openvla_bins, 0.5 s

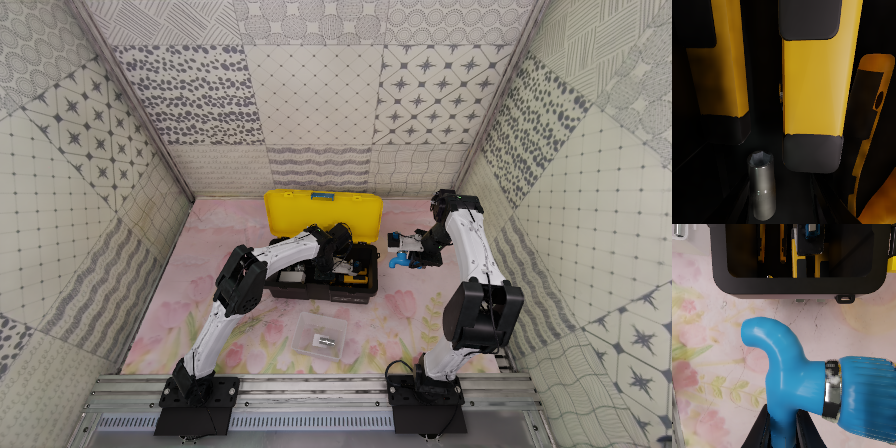R 222 111 790, -30 59 74, 8 -76 64, 18. L -27 184 964, 8 57 82, -6 82 -57, 43. Camera 882, 0 -64 -77

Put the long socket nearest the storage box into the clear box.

128 128 128 128 128 128 0 128 128 128 127 128 128 122
